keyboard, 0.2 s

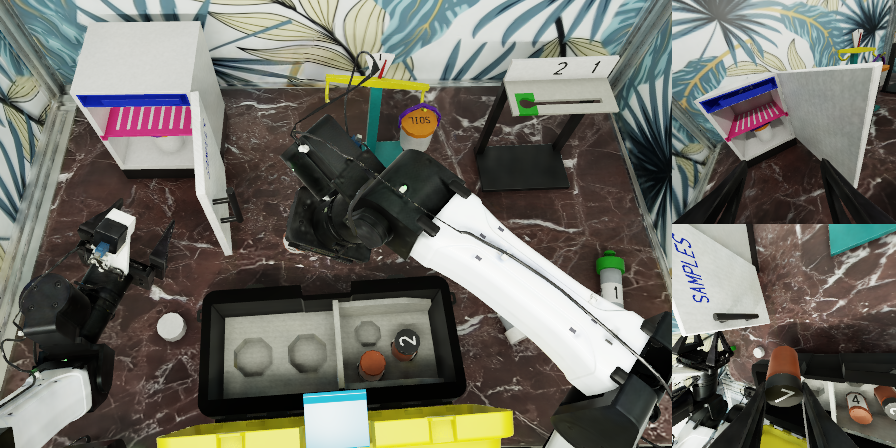R -36 606 290, -40 88 25, 90 43 -10, 36. L -278 669 350, 31 5 95, 91 26 -31, 75. Camera 843, 0 89 45, 100 0 0

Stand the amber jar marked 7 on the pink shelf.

R> d1 s1 x11 L> d14 r13 s14 i2 e3 j2
